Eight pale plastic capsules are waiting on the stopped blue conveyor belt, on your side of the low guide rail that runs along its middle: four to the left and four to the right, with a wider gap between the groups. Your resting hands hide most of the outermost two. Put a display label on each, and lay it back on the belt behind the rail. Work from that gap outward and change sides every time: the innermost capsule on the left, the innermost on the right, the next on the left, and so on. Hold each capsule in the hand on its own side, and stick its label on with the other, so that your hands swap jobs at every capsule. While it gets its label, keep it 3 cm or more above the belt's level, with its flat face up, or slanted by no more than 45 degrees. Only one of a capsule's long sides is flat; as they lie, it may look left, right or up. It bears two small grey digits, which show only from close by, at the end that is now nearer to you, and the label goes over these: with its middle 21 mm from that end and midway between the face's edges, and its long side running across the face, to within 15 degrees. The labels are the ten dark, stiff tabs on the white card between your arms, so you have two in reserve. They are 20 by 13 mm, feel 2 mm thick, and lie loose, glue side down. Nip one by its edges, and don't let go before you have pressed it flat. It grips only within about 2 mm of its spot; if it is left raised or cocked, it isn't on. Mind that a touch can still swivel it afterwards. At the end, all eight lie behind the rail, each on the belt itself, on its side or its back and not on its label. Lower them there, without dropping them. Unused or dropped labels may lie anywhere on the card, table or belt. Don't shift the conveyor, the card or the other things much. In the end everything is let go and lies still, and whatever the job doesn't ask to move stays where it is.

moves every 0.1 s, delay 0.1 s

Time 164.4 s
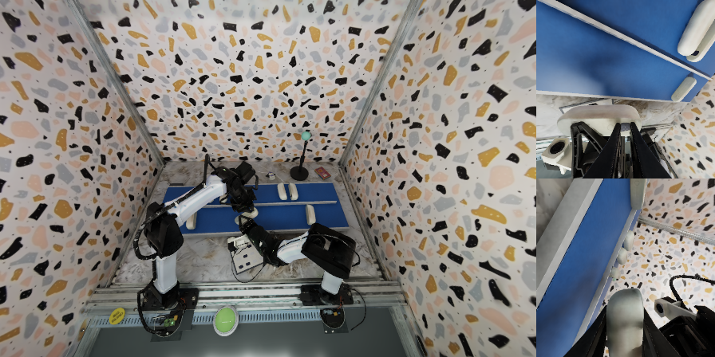C549 R478693351445525579463407503035 L490682354535594502587467538011

R498496500
R498496501
R499496501
R499496501
R498497500
R498496501
R498497501
R499497501
R498497501 L500501500499500500514
R498497501 L500501500499500500511
R498497500 L501500500499500500507
R497497499
R497497499
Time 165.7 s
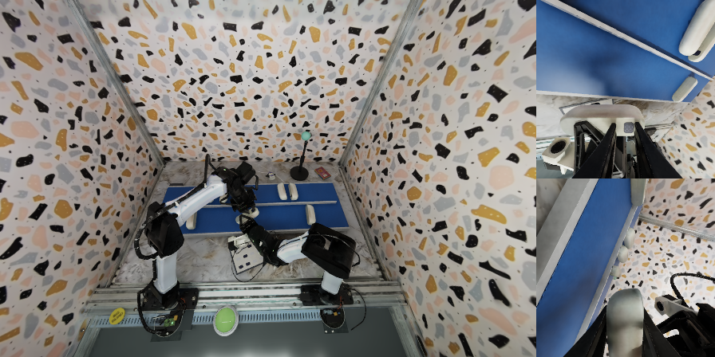C549 R479693352446525580463407504035 L490683354535594501587467538022

R497497499
R497497499 L497490500499501499511
R497497499 L493481499499500499511
R497497499 L492473500500501499507
R497499499 L491465501
R500504498 L491471501
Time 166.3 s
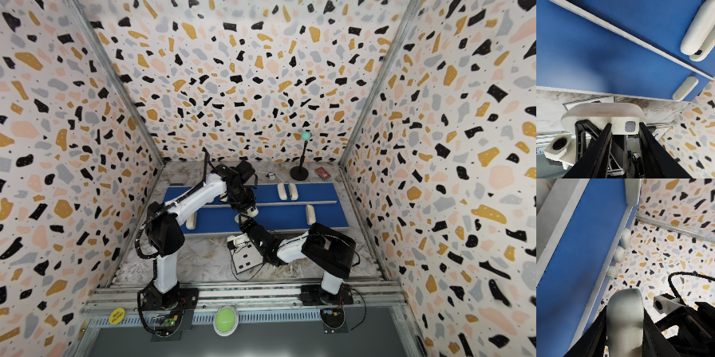C549 R477690352444521580466406501035 L489680354534594500587469538033

R504511498497501497490 L491480499
R508517499496502495490 L490487500
R509517501496503495490 L491488502
R509517501496503495490 L491487503
R509515500496503496490 L492487504
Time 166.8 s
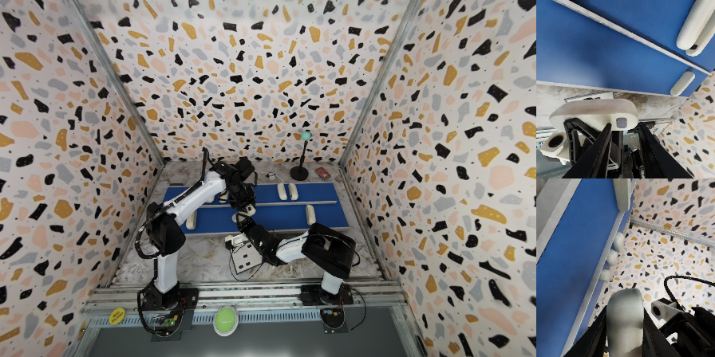C549 R475688351442519579467405499035 L489677353535594498587469537033

R508513500497503497490 L493487504503499499500
R507510500498502498490 L494489503503499499500
R504505500 L496491501
R502502501 L498492500
L499492500
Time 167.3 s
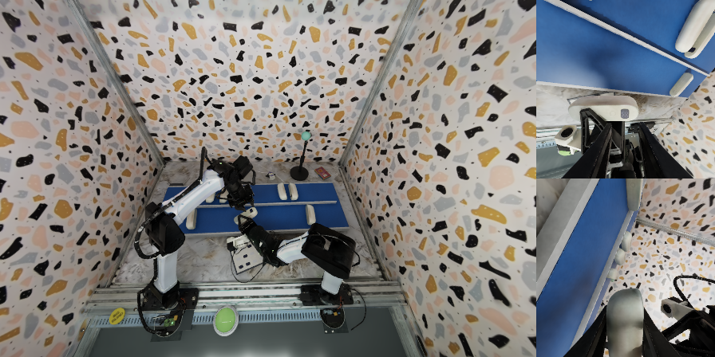C549 R477692351444524579464407502035 L487676354535594498587469538033

L499493500
L499494500
L499496501
hold
L500502501
